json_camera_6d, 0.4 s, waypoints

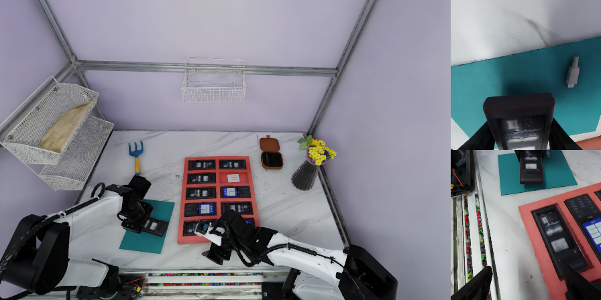R -57 323 742, -69 32 65, 26 -73 63, 80. L -323 288 831, -3 62 79, 28 -75 60, 55. Camera 862, 3 -65 -76
{"right": {"position": [-0.057, 0.323, 0.742], "rotation": [-0.671, -0.610, -0.421, 0.263, -0.727, 0.635], "gripper": 0.080}, "left": {"position": [-0.323, 0.288, 0.831], "rotation": [-0.960, -0.235, 0.153, 0.279, -0.750, 0.600], "gripper": 0.055}}

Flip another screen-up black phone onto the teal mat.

{"right": {"position": [-0.057, 0.322, 0.742], "rotation": [-0.671, -0.610, -0.421, 0.263, -0.727, 0.634], "gripper": 0.080}, "left": {"position": [-0.325, 0.305, 0.835], "rotation": [-0.964, -0.223, 0.148, 0.265, -0.721, 0.640], "gripper": 0.040}}
